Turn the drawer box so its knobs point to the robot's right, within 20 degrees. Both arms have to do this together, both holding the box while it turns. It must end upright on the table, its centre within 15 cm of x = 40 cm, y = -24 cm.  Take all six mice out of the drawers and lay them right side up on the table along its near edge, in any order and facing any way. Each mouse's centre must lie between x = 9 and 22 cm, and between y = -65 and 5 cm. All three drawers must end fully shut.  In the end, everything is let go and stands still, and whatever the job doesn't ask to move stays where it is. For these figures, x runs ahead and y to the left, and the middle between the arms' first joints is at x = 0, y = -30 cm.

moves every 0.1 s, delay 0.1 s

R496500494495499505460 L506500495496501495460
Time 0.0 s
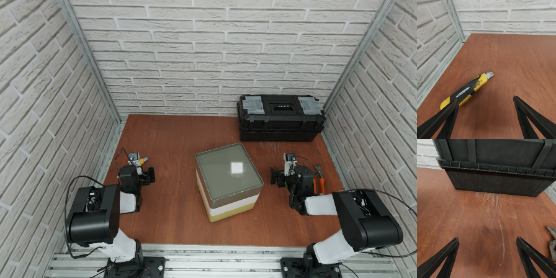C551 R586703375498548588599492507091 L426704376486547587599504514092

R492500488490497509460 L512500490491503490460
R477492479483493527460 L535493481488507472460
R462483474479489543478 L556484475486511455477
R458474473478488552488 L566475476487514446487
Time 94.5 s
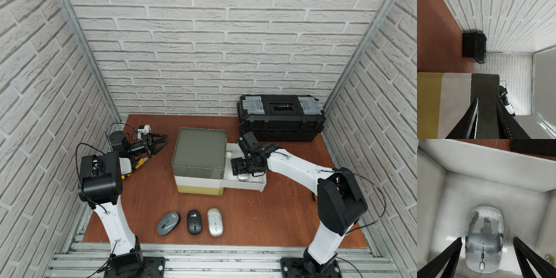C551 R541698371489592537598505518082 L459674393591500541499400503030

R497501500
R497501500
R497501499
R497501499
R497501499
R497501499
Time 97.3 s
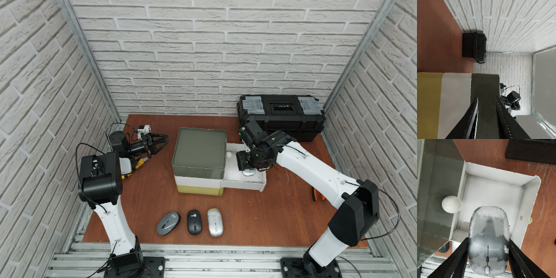C551 R538674354488593535598506518056 L459674393591500541499400503030

R493499423502509499490
R489505434504509502490
R485511442506509505490
R485527459506506507490
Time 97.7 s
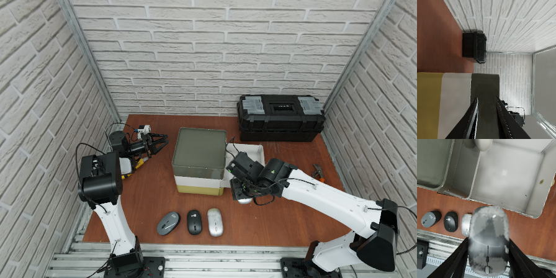C551 R531676329487593535598506520056 L459674393591500541499400503030

R483537474506504508490
R486544491506502508490
R487545500506500507490
R488544506506500507490
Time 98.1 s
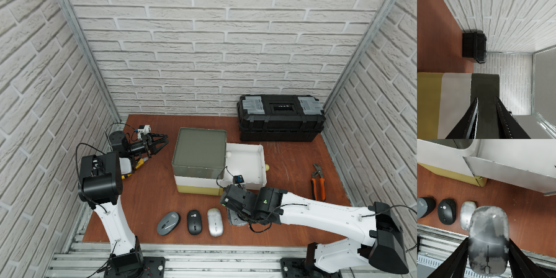C551 R529692320486592535597507521056 L459674393591500541499400503030

R488545507506500507490
R490544507505500505490
R493540506505500504490
R494532506504500503490
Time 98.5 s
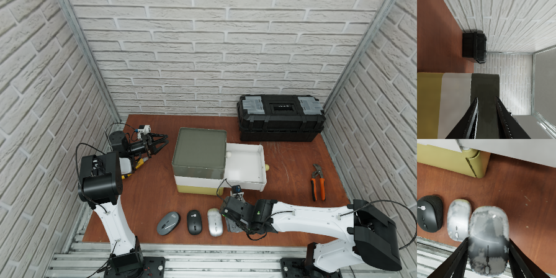C551 R528709320485592536597508522056 L459674393591500541499400503030

R496527505504500503490
R502521503503500500490
R508517500501501497490
R508510500501501497490
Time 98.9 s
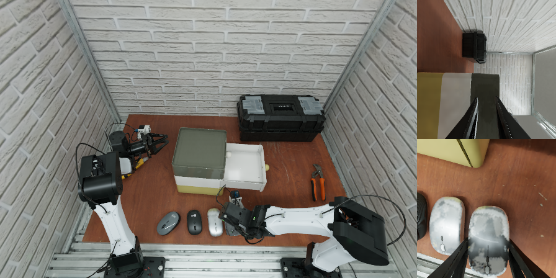C551 R529716320485592536597508522056 L459674393591500541499400503030

R506506501
R505504501
R505503501
R506503501
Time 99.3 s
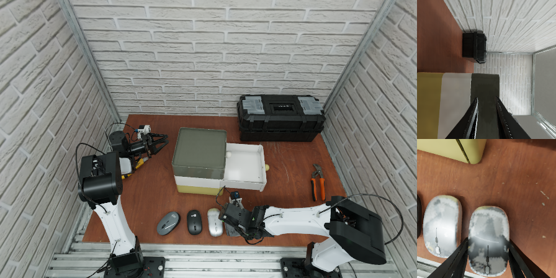C551 R529717320485592536597507522056 L459674393591500541499400503030

R506503501
R505502501
R503501502
R502499502
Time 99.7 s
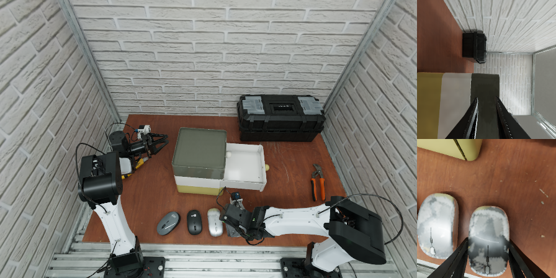C551 R530718319486592536597506522056 L459674393591500541499400503030

hold
hold
hold
hold
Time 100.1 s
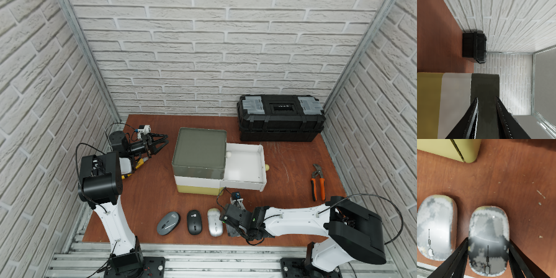C551 R530718320487592537597505522056 L459674393591500541499400503030

hold
R500499499500500500515
R501499499500500500515
R502499499500500499512
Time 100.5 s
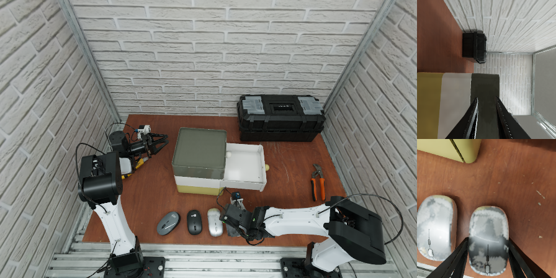C551 R530718320487592537598505522069 L459674393591500541499400503030

R503499498
R506493496498499497500
R509486495498499495500
R515469494497496494500
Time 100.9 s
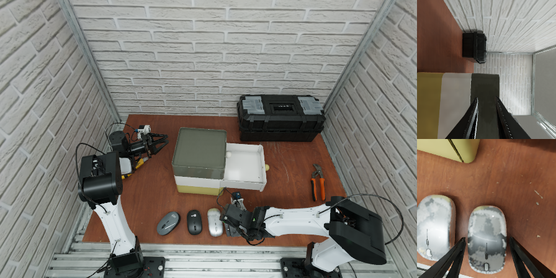C551 R532717319489592536598503521069 L459674393591500541499400503030

R517454495497494495500
R527454507503484501500
R538463518509475506500
R557480520510470505500
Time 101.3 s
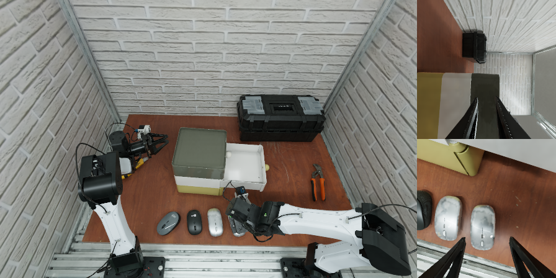C551 R539703322483590540596505529069 L459674393591500541499400503030

R562489516510465503500
R553485520515460507500
R543479525520454512500
R526473539530446514500
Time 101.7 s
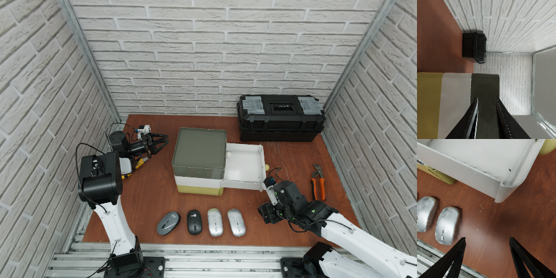C551 R566699332472583548590505544069 L459674393591500541499400503030

R510466552539438517500
R496470555538437523500
R489466559537440528500
R483459557535445535500
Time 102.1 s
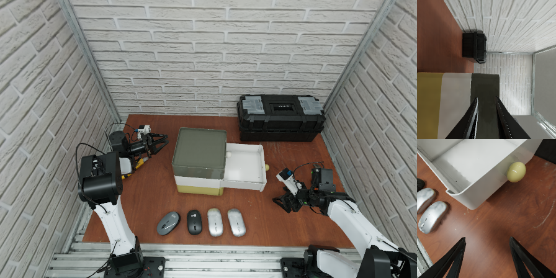C551 R575700347441570539563511577069 L459674393591500541499400503030

R480456548530450539500
R476464540522458536500
R475475533514467531500
R470486526507483521500
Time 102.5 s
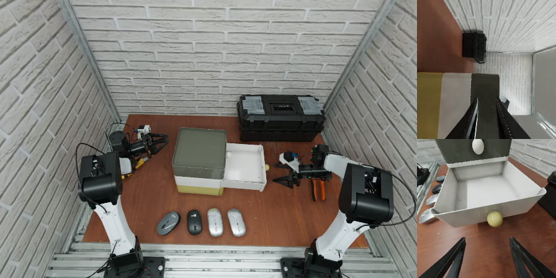C551 R572696368412544517519501598069 L459674393591500541499400503030

R466492524503497512500
R454488517501503508500
R449485520501506507500
R443479520502506507500
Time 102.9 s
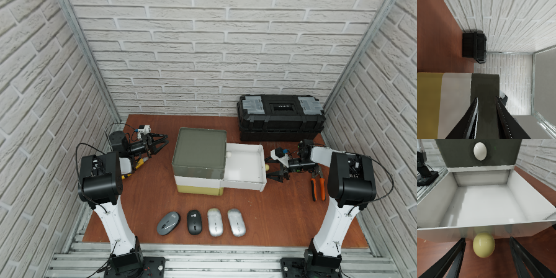C551 R559698372410541513515500599069 L459674393591500541499400503030

R440478520502506507500
R438480517501505507500
R438481515501504507500
R441482512501503506500
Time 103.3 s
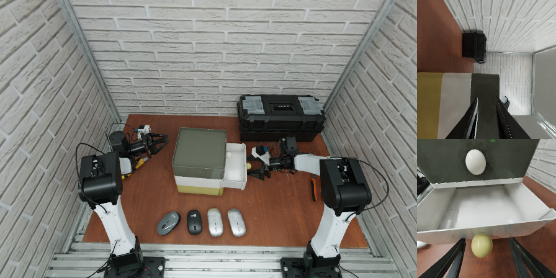C551 R540697374409540515517501598069 L459674393591500541499400503030

R444485509501502505500
R454490505500501505500
R463495502498499504500
R474499501498498504500
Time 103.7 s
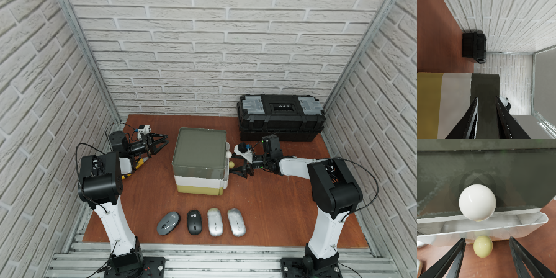C551 R524695375409538517518500598069 L459674393591500541499400503030

R479500500498497503500
R485498498499496503500
R488497496500494503500
R495497493500493503500
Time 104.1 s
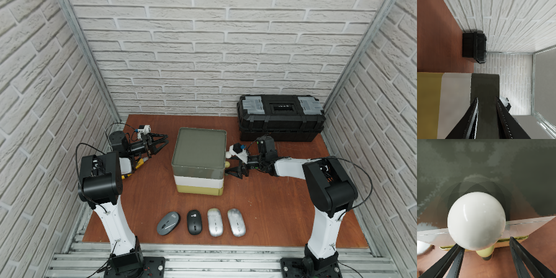C551 R522696375409538516519502598069 L459674393591500541499400503030

R501497490500491504500
R513502490503491505500
R526506491505491506500
R524523498505495505500
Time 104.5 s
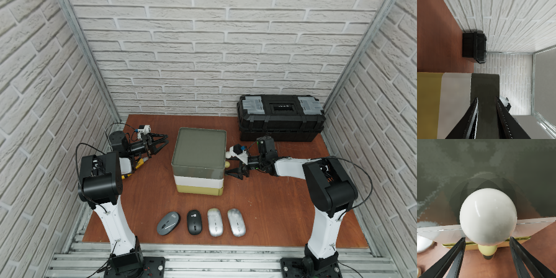C551 R524696374408538514515499599069 L459674393591500541499400503030

R517539503504498504500
R495542503501499504500
R480536502498500504500
R476518498499497504500
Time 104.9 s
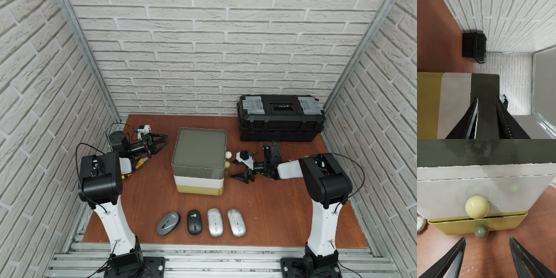C551 R529711375409538517518500598069 L459674393591500541499400503030

R477507493499495503500
R486500494499495503500
R492499498499497503500
R496499500499497503500
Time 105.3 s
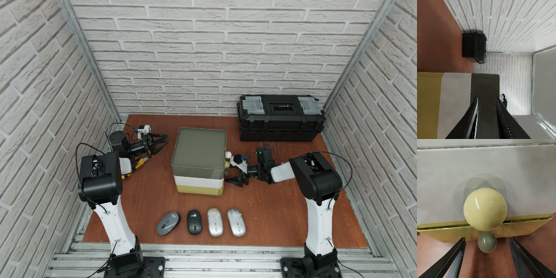C551 R524713374409538514516501599069 L459674393591500541499400503030

R496499500499497503500
R496499500499497503500
R496500499499497503500
R497500498499497503500
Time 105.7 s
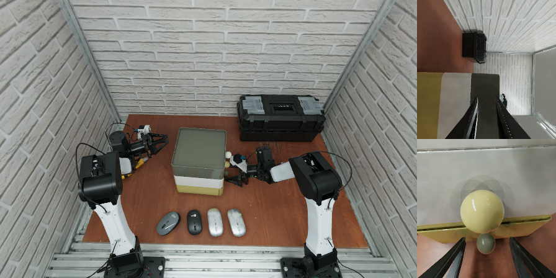C551 R523713374409538515516501599069 L459674393591500541499400503030

R497498497499497503500
R497497497500498502500
R498496499
R499498499
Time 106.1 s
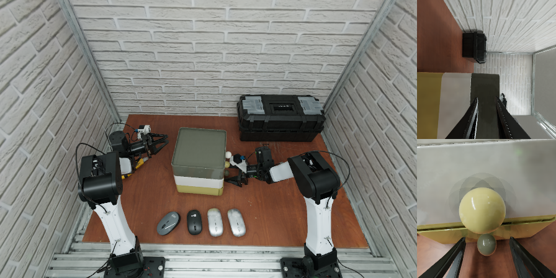C551 R523713374408536513514502599069 L459674393591500541499400503030

hold
hold
hold
hold
R502500500500500500460
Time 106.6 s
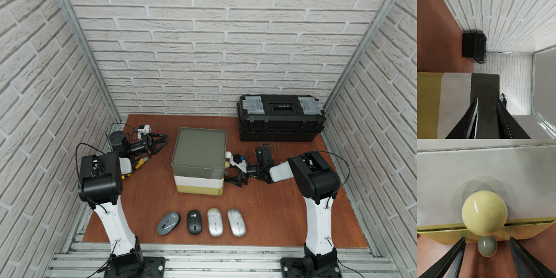C551 R523713374407536512514502599069 L459674393591500541499400503030

R503500500501501500460
R503501499500501500460
R503502498500501500480
R503502498499500500483
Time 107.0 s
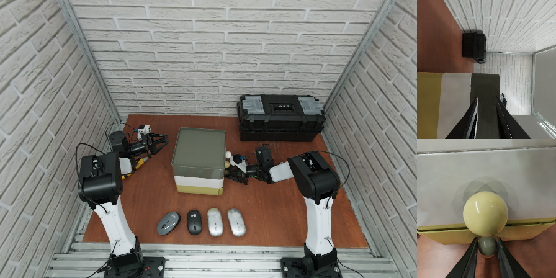C551 R522712374407535512514502599029 L459674393591500541499400503030

R503502497499500500483
R511503493499499500483
R518503490499497500490
R535503485499496501490
R550503479498495501490
R560502477498495501490
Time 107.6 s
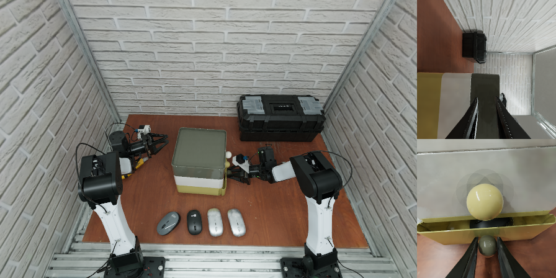C551 R530712373407535512513502599029 L459674393591500541499400503030

R561501475497495501490
R559500474497495501490
R558499473497496502490
R552498475497496501490
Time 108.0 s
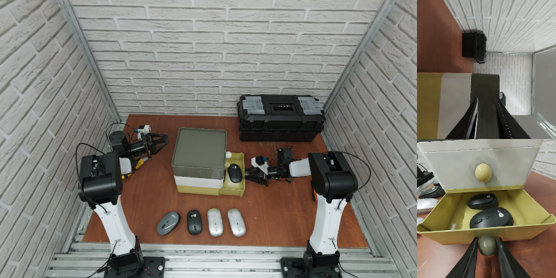C551 R550712371407535512513502599029 L459674393591500541499400503030

R546498478498496501490
R533498489499498500490
R524499498500500500490
R513499498
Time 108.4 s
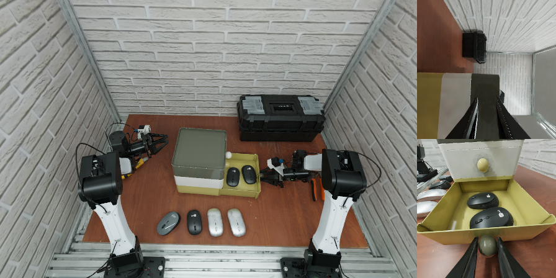C551 R563712369407535512513502599029 L459674393591500541499400503030

R507499499
R506499498
R505499498
R505499498
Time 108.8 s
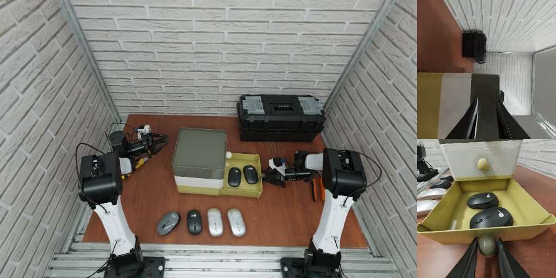C551 R563712370407535512513502599029 L459674393591500541499400503030

R504499498
R504499498
R502499499
hold
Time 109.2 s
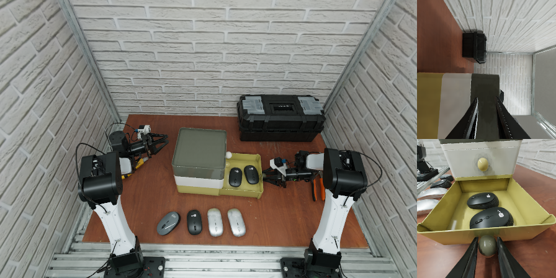C551 R564712369407535512513502599029 L459674393591500541499400503030

hold
hold
R500499499500500500540
R500499500500500500540
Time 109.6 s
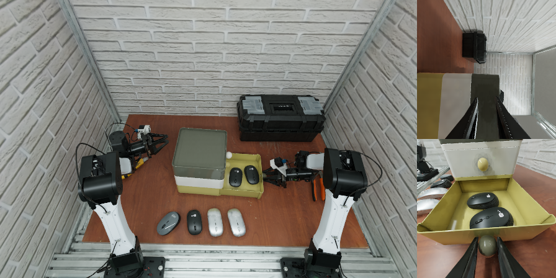C551 R564712369407535512513501599040 L459674393591500541499400503030

R499499499499500500535
R498499497497500500509
R501495495496500500505
R504490494495500499500
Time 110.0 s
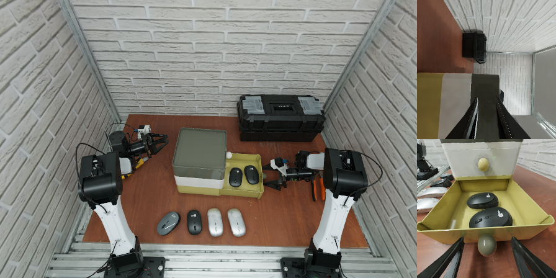C551 R565712369407535512513501599075 L459674393591500541499400503030

R511473506491515493500
R517458518488529486500
R517448520485543480500
R516448524484552476500
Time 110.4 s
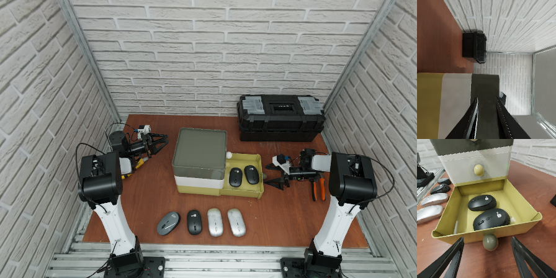C551 R568701369414545525531506595075 L459674393591500541499400503030

R506470513478557477500
R496489502473559479500
R487509493471560481500
R484521488472562482500
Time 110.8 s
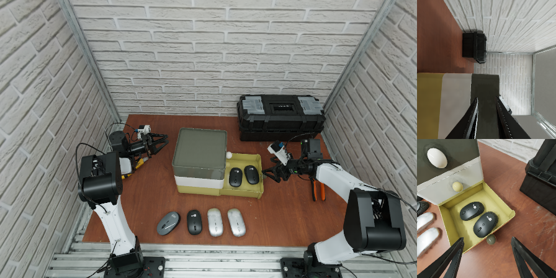C551 R564690369439567543565510575075 L459674393591500541499400503030

R479526482471561485500
R477525479472560487500
R474519486475559490500
R469518491477557492500
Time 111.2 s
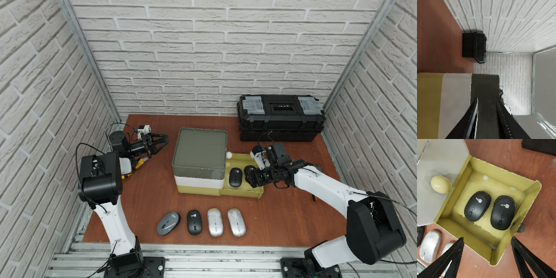C551 R547698359474590535594515531075 L459674393591500541499400503030

R472518502487536496500
R476516512497516500500
R489509514504506501500
R494501515507504501500
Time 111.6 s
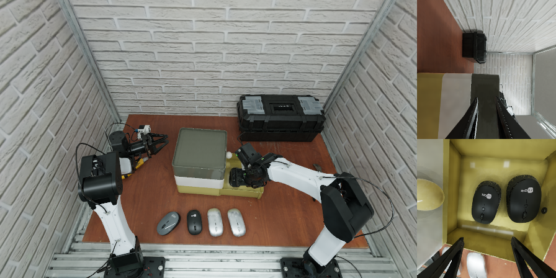C551 R538704357484596525599514508075 L459674393591500541499400503030

R495495515507504502500
R496495514507504501500
R497496514507504501500
R497496513506504501500
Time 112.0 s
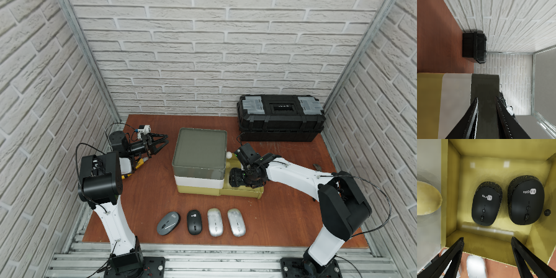C551 R538704358484595527599515508075 L459674393591500541499400503030

R498496513506504501500
R499498509504503500500
R500499506503502500500
R500500503
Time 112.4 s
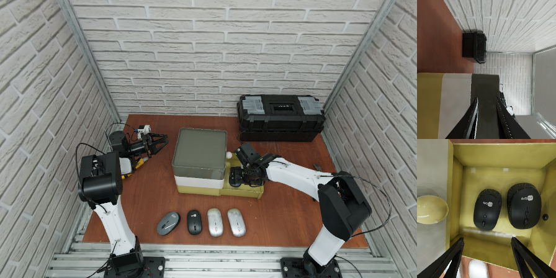C551 R537703361484593532599515506075 L459674393591500541499400503030

hold
hold
hold
hold
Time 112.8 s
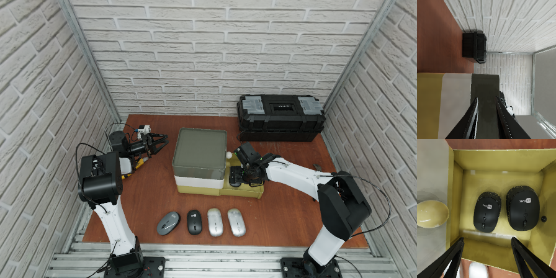C551 R537703361484593533599515505075 L459674393591500541499400503030

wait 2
R496504502497506504500
R492507505495513508500
R489513510497512508500
R488517514499509508500
R489520514501504505500
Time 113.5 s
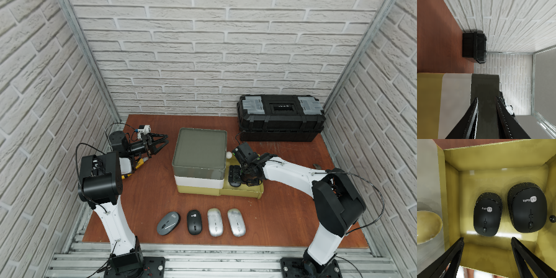C551 R536707363484594532598519495075 L459674393591500541499400503030

R490521514502500503500
R495519507500499502500
R499518501498499500500
R501511498
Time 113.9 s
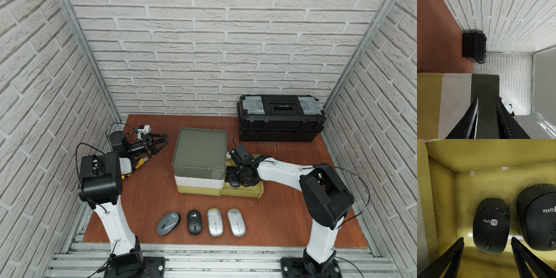C551 R534714366483593532598520494075 L459674393591500541499400503030

R502508497
R501505497
R501504497
R502504497
R502504496
R502504496
R501504496
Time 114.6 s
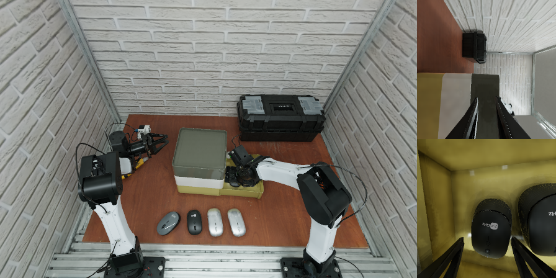C551 R534715366483594531598519494075 L459674393591500541499400503030

R501502497
hold
hold
hold
